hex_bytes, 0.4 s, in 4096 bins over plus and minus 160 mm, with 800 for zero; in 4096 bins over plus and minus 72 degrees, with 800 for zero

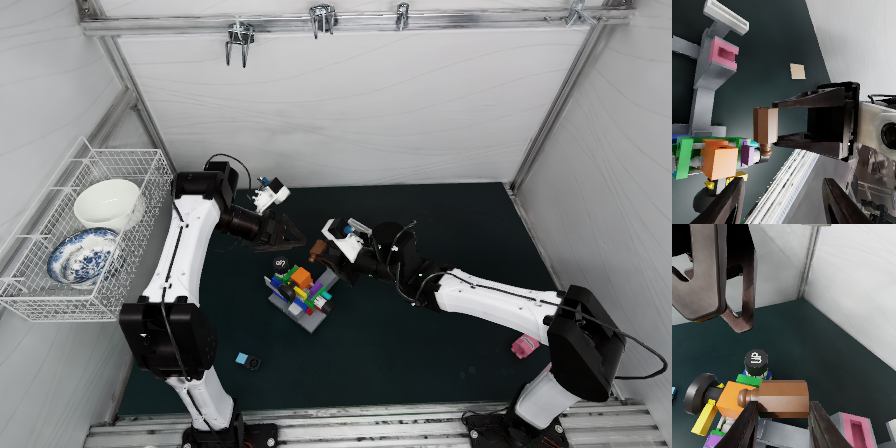R -26 636 457, -82 30 48, 47 -11 87, 35. L -94 588 444, 79 61 6, 58 -71 -39, 59. Camera 875, 0 77 64, 100 1 0

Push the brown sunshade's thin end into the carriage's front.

84079980681C8277CDBF28008008008008008005A1
